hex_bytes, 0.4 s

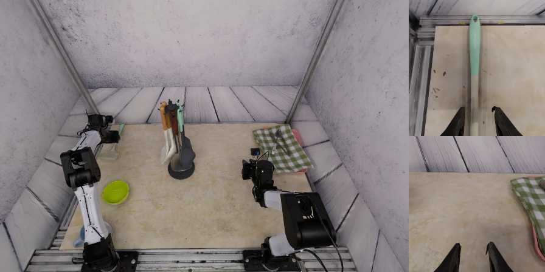R 203 787 539, -16 38 91, 99 5 15, 28. L -510 850 747, 1 79 61, 100 -2 1, 33. Camera 891, 0 74 67, 100 0 0

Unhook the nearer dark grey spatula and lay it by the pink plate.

8CB6BA7ED9168B07E5AF47188F55977678AD7E39F2
